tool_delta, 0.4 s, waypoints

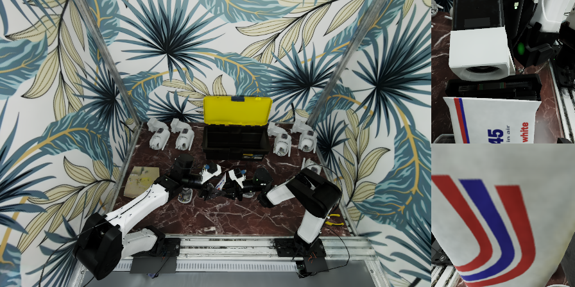R 21 733 323, -99 1 -13, -13 18 98, 33. L 25 687 323, 93 36 3, 8 -14 -99, 71. Camera 884, 0 79 62, 100 0 0

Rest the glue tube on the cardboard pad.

R500500500500500500490 L493495503503499500501
